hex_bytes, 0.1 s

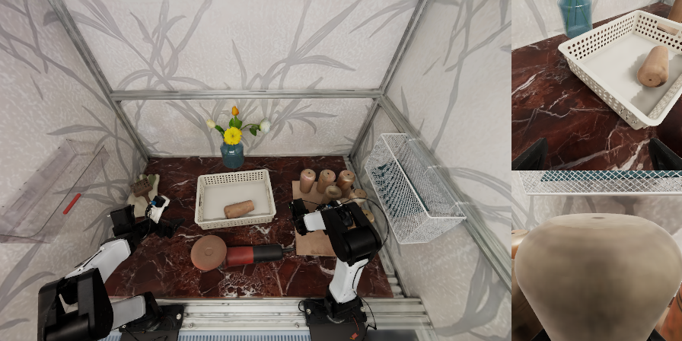R 335 778 417, 94 10 32, 32 0 -95, 59. L -334 751 408, 53 48 70, 80 -1 -59, 95. Camera 878, -1 76 65, 100 1 0

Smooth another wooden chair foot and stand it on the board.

800800800800800800CC2800800800800800800000
